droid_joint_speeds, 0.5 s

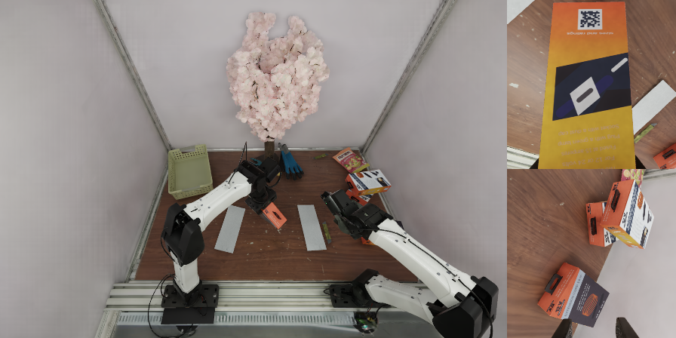R joints 32 62 53 -62 45 -18, 243 -294 195, 57 -48 -67, 41 -54 73, 35. L joints -43 105 98 -71 5 -85, 278 30 173, 9 -21 -97, 66 -72 22, 50. Camera -120 59 887, 64 2 -77, 0 -100 -2

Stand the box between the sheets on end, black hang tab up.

[-0.03, 0.07, 0.01, -0.05, -0.22, 0.57, 0.62, 0.33, 0.10, -0.04, 0.04, 0.60, -0.15, 0.49]
